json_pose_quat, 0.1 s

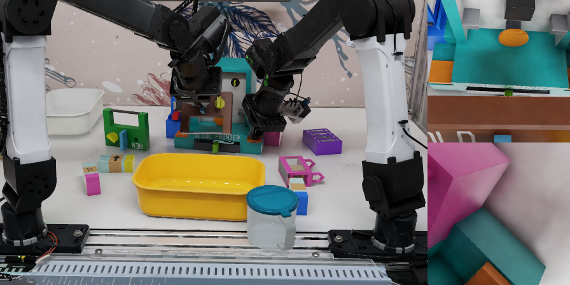R 385 -97 49, 43 22 -88, -81 -34 -48, 0. L 322 22 149, 68 -13 -72, -14 -99 5, 8. Camera -704 -27 467, 93 2 -37, 3 -100 0
{"right": {"position": [0.385, -0.097, 0.049], "rotation": [0.216, -0.811, 0.530, -0.122], "gripper": 0.000}, "left": {"position": [0.322, 0.022, 0.149], "rotation": [0.050, 0.925, -0.057, 0.373], "gripper": 0.008}}

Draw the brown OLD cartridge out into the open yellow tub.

{"right": {"position": [0.386, -0.098, 0.043], "rotation": [0.213, -0.810, 0.533, -0.122]}, "left": {"position": [0.264, 0.033, 0.169], "rotation": [0.096, 0.972, -0.017, 0.213], "gripper": 0.000}}
